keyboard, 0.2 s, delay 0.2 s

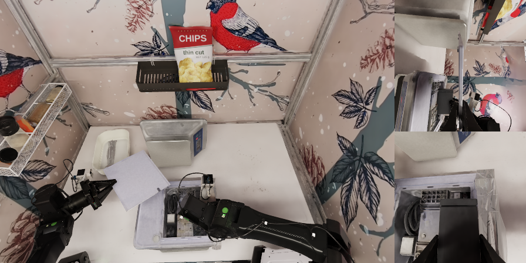R 12 730 314, -14 76 64, 99 15 5, 45. L -307 679 367, 79 9 61, 6 -100 6, 4. Camera 900, -1 74 67, 100 1 0

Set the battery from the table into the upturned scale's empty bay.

R> a2 f8 l1 x45 L> x4
